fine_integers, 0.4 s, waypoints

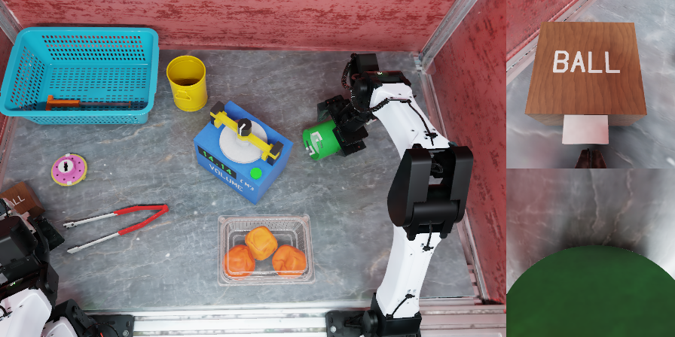R 446 -246 52, 8 21 -97, -89 -42 -16, 90. L 219 439 35, 61 46 -64, 61 -79 1, 0. Camera 13 2 851, 39 -6 -92, -2 -100 6
44596,-24635,5152,-24706,15509,747,9000,21896,43919,3535,-24906,-8507,-11612,0

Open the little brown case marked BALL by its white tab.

44396,-24631,3952,-24684,15579,818,9000,22107,44515,3535,-25352,-8490,-10795,0
